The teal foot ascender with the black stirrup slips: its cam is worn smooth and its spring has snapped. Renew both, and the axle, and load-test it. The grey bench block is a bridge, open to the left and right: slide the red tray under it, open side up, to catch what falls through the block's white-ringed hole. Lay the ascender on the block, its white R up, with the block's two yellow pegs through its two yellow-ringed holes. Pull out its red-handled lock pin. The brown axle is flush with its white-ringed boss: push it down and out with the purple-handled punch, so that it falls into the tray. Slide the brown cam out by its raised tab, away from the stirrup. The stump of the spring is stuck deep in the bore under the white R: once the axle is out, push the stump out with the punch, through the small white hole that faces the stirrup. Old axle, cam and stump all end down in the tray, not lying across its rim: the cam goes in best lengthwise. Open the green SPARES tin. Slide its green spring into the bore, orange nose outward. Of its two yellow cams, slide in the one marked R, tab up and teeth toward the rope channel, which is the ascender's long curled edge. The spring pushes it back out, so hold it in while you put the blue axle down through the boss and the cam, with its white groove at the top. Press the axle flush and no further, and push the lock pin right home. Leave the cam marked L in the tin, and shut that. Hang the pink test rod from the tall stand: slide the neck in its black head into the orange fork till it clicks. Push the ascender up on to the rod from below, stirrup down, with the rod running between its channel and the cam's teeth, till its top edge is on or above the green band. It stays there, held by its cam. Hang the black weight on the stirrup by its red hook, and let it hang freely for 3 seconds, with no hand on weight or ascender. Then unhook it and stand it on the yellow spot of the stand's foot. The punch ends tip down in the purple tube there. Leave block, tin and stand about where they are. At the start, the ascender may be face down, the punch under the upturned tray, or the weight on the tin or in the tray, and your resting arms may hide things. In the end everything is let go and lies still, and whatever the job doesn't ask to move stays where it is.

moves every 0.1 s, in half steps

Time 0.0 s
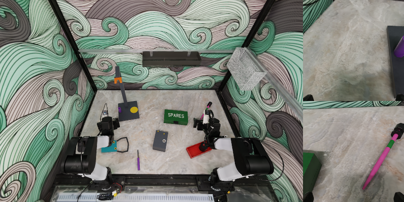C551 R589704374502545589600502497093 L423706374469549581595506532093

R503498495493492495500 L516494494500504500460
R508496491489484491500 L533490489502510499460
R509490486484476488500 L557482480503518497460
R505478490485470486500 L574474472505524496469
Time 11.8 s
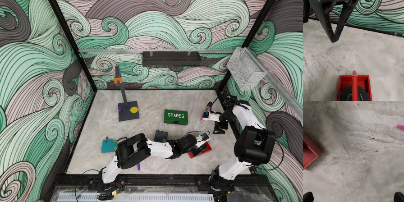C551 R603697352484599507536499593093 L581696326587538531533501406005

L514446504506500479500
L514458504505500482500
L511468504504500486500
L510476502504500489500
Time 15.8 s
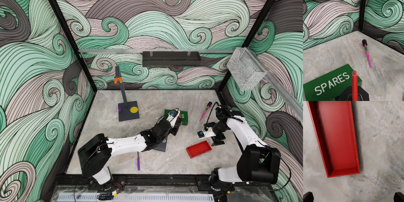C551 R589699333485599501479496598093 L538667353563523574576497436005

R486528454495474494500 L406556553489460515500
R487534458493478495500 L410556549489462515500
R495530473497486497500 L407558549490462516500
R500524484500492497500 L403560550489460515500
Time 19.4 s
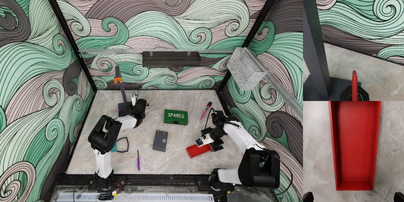C551 R587705327488599496467499595093 L469685405470525592594492533005

L474566488482488513500
L474566488482488513500
L474566488481488514500
L475562487482490513500
L481546487485492510500
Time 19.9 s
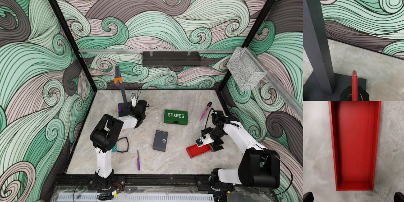C551 R587705327488599496467499595093 L467690405466527590593496536005

L487528488489496509500
L491518489492498507500
L495514491494500505500
L496514493494500502500
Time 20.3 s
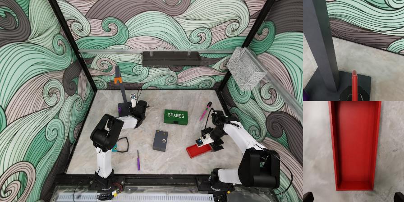C551 R587705327488599496467499595093 L466692404464529589592499538005

L498512494
L499506496
hold
hold
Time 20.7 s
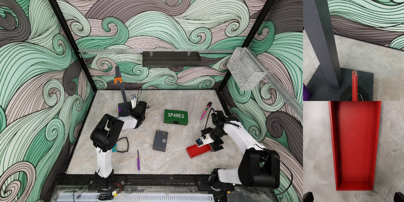C551 R587705327488599496467499595093 L466693403464530588592501538005

hold
L501496502
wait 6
R497516500 L503502503
R494532500 L505506503
R491548502 L507514505
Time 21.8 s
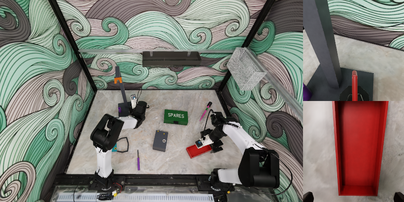C551 R586708325488599494467502594093 L466693403463530588592501538005

R491554511 L508518506
R492548518507502502500 L508522506503498500500
R494540521510504502500 L507518508
R496532522510504502500 L505510509506498498500
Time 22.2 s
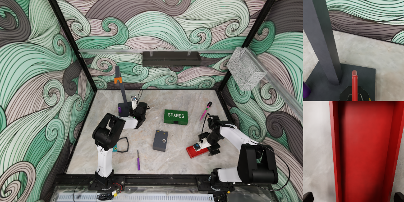C551 R585716324488599493466503594093 L466698403463532587592503538005

R494526521508504501500 L504500507507498496500
R494522521507502502500 L504498507507498496500
R495520518507502502500 L505498506507498496500
R498514515507502502500 L505500506506498498500
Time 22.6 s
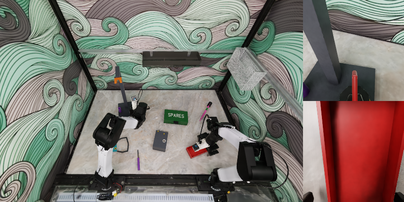C551 R585719325488599494467501594093 L466698404463532587592502538005

R496514514506502500500 L505504506506498498500
R495516512 L502504506507498499500
R496516511 L502504506507498499500
R498512510 L502504506
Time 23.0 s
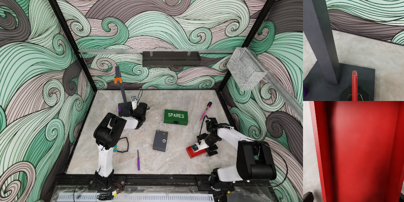C551 R584721325488599494466501594093 L466699404463531588592501539005

R498506513 L503504503
R499504511 L503502503
R499502511 L503502503
R499502508503502503495 L501502502
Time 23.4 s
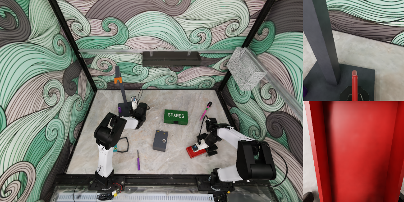C551 R584721325488599495466500594093 L466699404462530588592501539005

R499502508501502502495
R499502508501502502492
R501500507503502500492
R501498507503502500492
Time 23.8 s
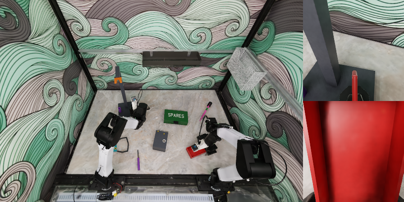C551 R584722326487599495467500594082 L466699405462529588592500540005

R501498504503502500492
R500498503501500502492
R498498501501500502492
R498498501500500500492
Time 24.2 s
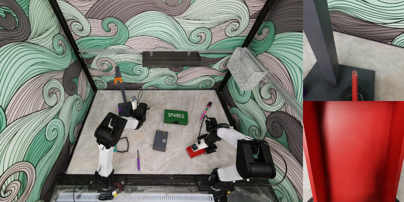C551 R584722326487599496467500594070 L466699405462529588592500540005

R500498500500500500492
R501498502500500500492
R501498502500500500492
R500498500500500500495
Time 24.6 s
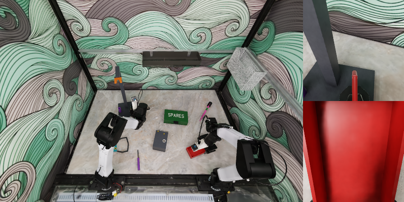C551 R584722326487599496467500594066 L466699404462529588592500540005

R500498500500500500495
R500498500500500500506 L500502500499500498519
L500502500499500498519
L502510499494502502512
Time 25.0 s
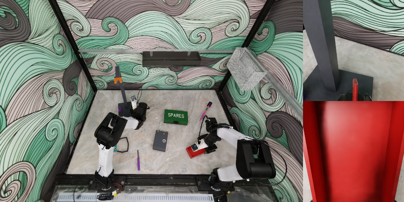C551 R584722326487599496467500594066 L466696405461524589591496541023

L503524495487504503500
L503528495486506505500
L503528495486506505500
L503526495486506505500
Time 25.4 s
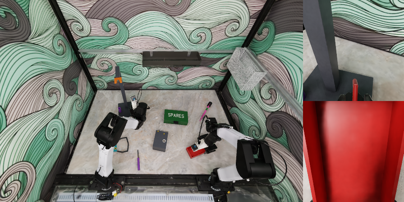C551 R584722326487599496467500594066 L466696405461525589591496541023

L503524495486504505500
L502520496490504504500
L500512497493502501500
L500504500
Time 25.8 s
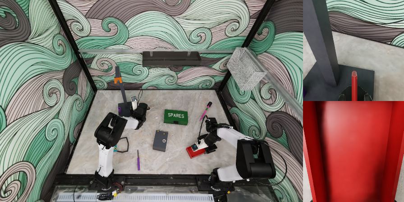C551 R584722326487599496467500594066 L466699404462529588592500539023

hold
hold
L498494501
L498494501
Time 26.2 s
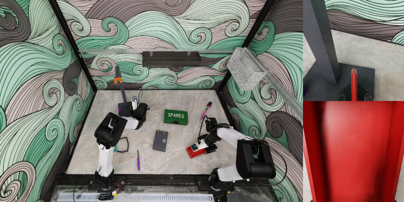C551 R584722326487599495467500594066 L466699404462530588592501539023

L498494501
L498494501
L498496501
L498496501
L498496501
L498496501
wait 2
R500484503 L505492485
R498468501 L512488471
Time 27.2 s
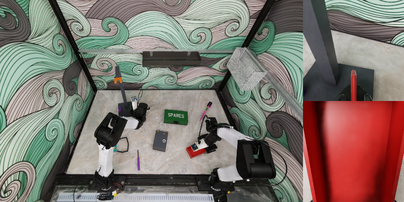C551 R584721327487599496467499594066 L467698404463529588592499539023

R476454500500514500500 L518482444500498500500
R455450494498528501500 L521490418494496500500
R434464486496540501500 L495508409486484491540
R426476485493550501500 L469522413480474483540
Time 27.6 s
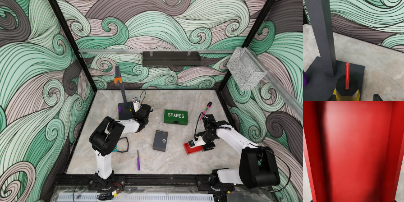C551 R577713327487599501476496597066 L472691395465530589592492539053

R426494488491558502500 L443534417473466476540
R427504495494562502500 L433544415469462474530
R428518502497564503500 L431546412466462474520
R426532506500564503500 L435542413468462472506
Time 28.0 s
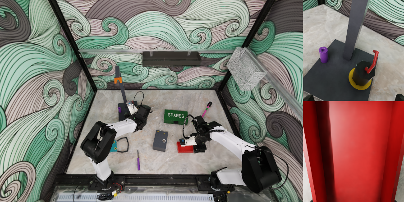C551 R565713325487599500500500600066 L465691385458544580582480554092

R430540514500554503500 L436536415468462470500
R435544514500544500500 L439536415468462470500
R454538514500530500500 L442536413467464468500
R466528516503520500500 L442536410467466468500
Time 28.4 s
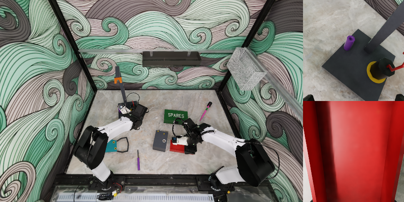C551 R555717325486599500518502598066 L457691376455558567566471569092

R483518517504514499500 L442536407464466468500
R489512515504508499500 L445534407464466468500
R493510514506504498500 L448534407464466468500
R495508512506502498500 L452532406463468466500
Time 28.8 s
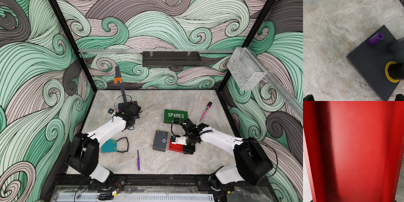C551 R554718326486599501522502597066 L449692366457573554547467582092

R495508512 L454530405464468465500
R495508512 L455530403464468465500
R496508511 L457532402463470466500
R497506508 L457536399461470465500
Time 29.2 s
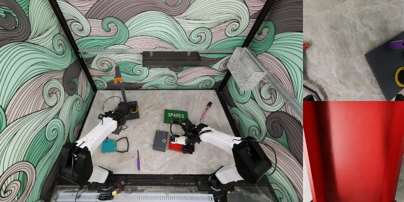C551 R554719327487599503523500597066 L442690357465584542526465590092

R498504504 L459538395458472465500
L460540391457472463500
L463542388457474463500
L468544387456474462500
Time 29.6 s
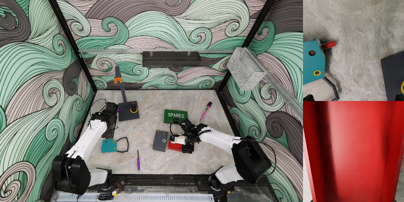C551 R553719328487599504523499597066 L434690347476592531503469595092

R502502496 L475542392456478462500
R502502496 L482540401458482465500
R502500496 L490538410461488468500
R502500496 L500544421463494473500
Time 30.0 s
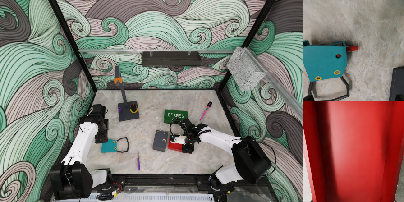C551 R553719328487599504523499597066 L428690338487597521485477596092

R502500496 L506550431467498478500
L510552438470500481500
R502500496 L508548445473500484500
R502500496 L508542451474500486500
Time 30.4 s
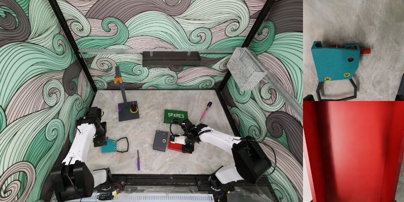C551 R553719328487599504523499597066 L427694334493599516481483597092

R502502496 L510542457477502489500
L511544461478504490500
L511544464479504492500
L509538468481504493500
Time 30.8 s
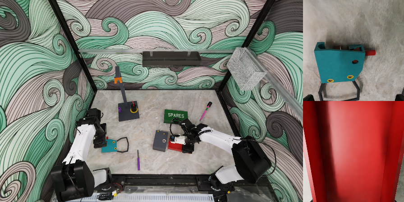C551 R553719328487599504523499597066 L427696333495599514480485597092

L509534468481504493500
L509530468481504493500
L509530465481504493500
L509530465479504494500
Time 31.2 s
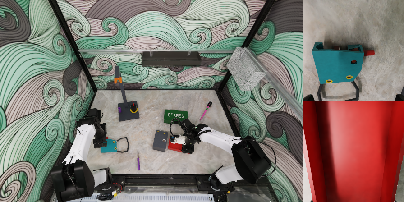C551 R554719327487599504523499597066 L427697334495599515481484597092

L508530464479504494500
L508526469482502495500
L506518476485502495500
L504510483489502496500
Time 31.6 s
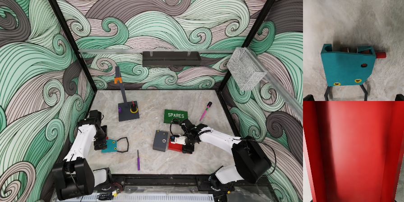C551 R554719327487599503523500597066 L427700331497600509482491598092

L502504490
L502500496
hold
hold
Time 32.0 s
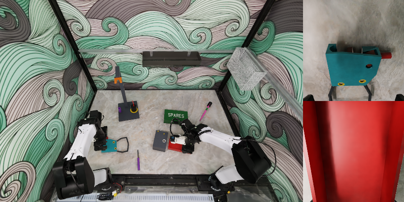C551 R554719327487599503523500597066 L428700329498600506482494598092

hold
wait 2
R494500502500500500490 L501512504
R487500503 L501526504500498503500
R476502505 L502546506497498503500
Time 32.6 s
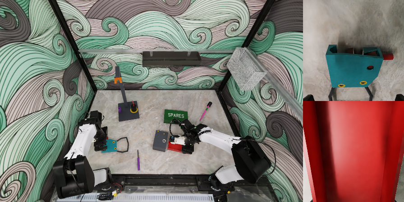C551 R553719326488599503522500598066 L428702329498600505482495598092

R468502512 L501560507
R455498521 L499560511
R443492532504502505490 L496554514502498506500
R435488535508504506490 L495544518505498506500
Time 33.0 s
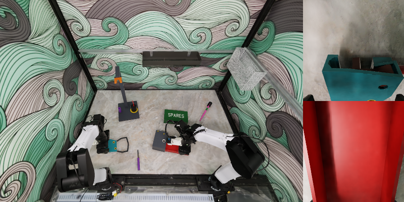C551 R548721326490599499520503598066 L428711328499600501482499598092

R437490534508504506490 L492536518505498506500
R441490536509506508490 L491530514505498506500
R447490536508506509490 L491528505502498506500
R451492535508506509490 L491520505502498506500
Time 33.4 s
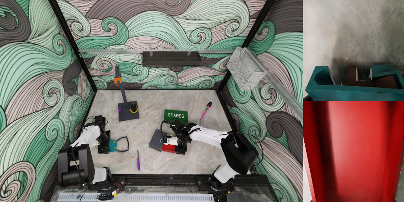C551 R543721327490600499520503598066 L428716330499600502482498598092

R452492534508506509490 L492514507505498506500
R455494531508504509490 L491512505504498505500
R464494526507504508490 L491512502502496506500
R469498525505502506490 L491508502502498506500
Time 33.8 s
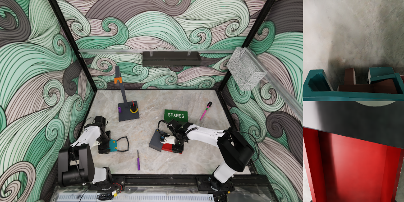C551 R539721328489599501522502598066 L428717330499600503482497598092

R472502522505502506490 L494508502501498504500
R476500521505502506490 L493506501
R480500517504502505490 L494506500
R485498516 L494506500
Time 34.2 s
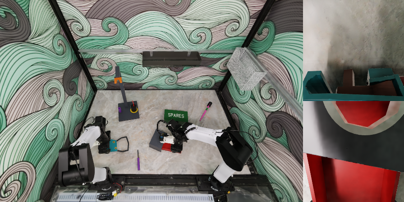C551 R538722329488599501522501598066 L428717330498600503482497598092

R485498516 L494504500
R485498516 L494502500
R485498516 L497502500500498503492
R486498515 L497500500500498503492
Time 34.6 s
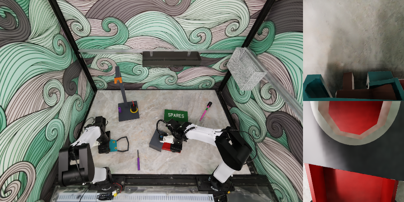C551 R537722330488599501523501597066 L427718330497600503481496598087

R488498511 L499500498500500500484
R491498508 L500500500500500500484
R492500507 L501500502500500500484
R494500505 L501500502500500500492
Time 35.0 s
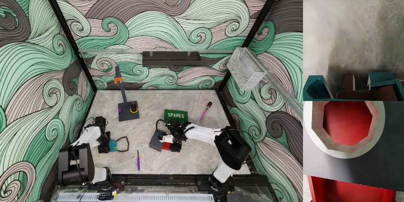C551 R536722331487599502523501597066 L427718330496600503481496598084

R497500503 L500500500500500500492
R497500503501500502519 L500500500500500500492
R498500501501500502519
R503500497500500500514
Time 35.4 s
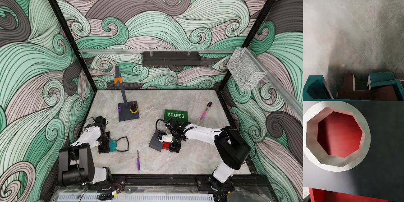C551 R535722332486599504523499597083 L427718330496600503481496598084

R508500493
R508500491
R508500491
R508500491
R509500492
R508500493
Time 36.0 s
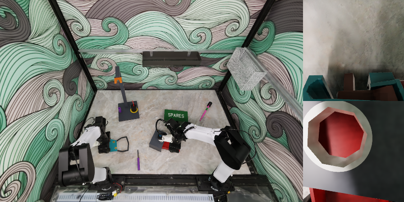C551 R535722332486599504522500597084 L427718330496600503481496598084

R506500495
R505498496
R503498497
hold
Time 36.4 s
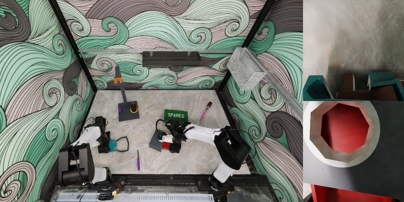C551 R535722331487599503522500597084 L427718330496600503481496598084

hold
hold
hold
hold
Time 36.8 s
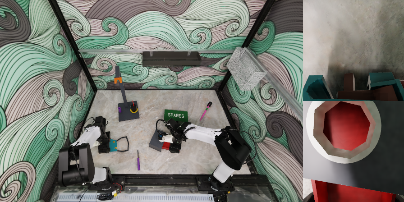C551 R536722331486599503522500597084 L427718330496600503481496598084

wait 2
R504484502
R507468502
R510444502
R510426505
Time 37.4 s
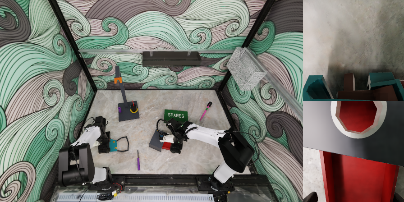C551 R537717330487599502523501597084 L427718330496600503481496598084

R492420509501512502492
R479424510501524502492
R468442506500538500484
R464456505500548497484
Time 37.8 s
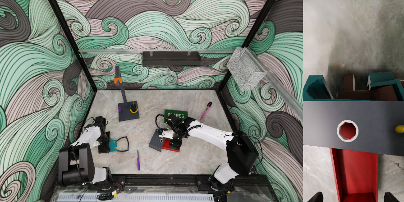C551 R533707330485599505533500595067 L427718330496600503481496598084

R461466507502554499484
R461472516502560499484
R460478519502562499484
R459484520500562497484
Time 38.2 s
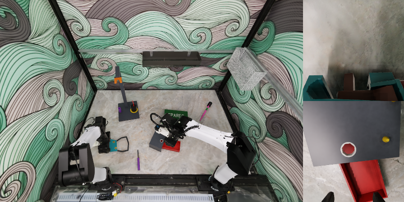C551 R527701330486599509556500583042 L427718330496600503481496598084

R458486518502562496484
R456486520503562497484
R457486521503562497484
R460486521504562499484
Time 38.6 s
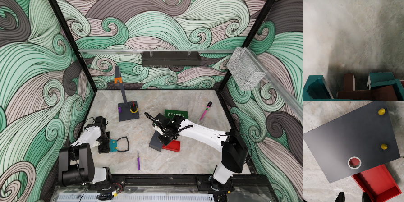C551 R520699331489599512576501565018 L427718330496600503481496598084

R459488523504562499487
R459490520504562499490
R457490521503562497492
R459492520505562496500
